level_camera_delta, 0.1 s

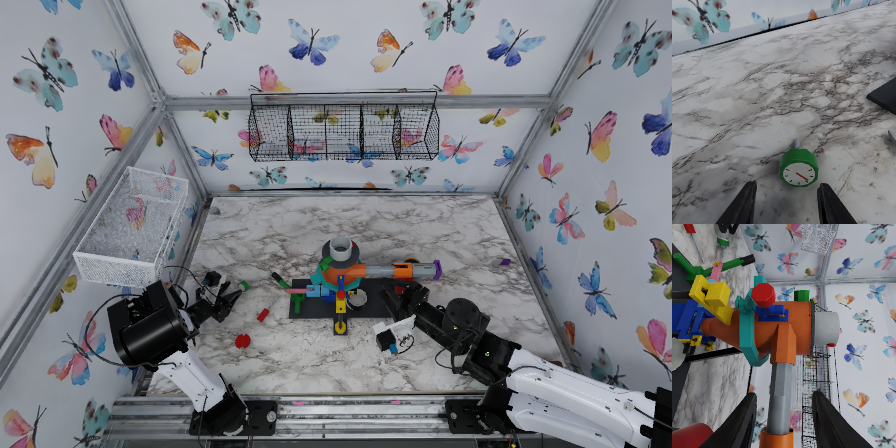R 110 643 333, -72 13 68, -6 -99 12, 46. L -312 844 437, 51 37 78, 83 4 -56, 45. Camera 881, 0 77 63, 100 0 0

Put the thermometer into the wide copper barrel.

R500500500500500500501 L508507504500501499501
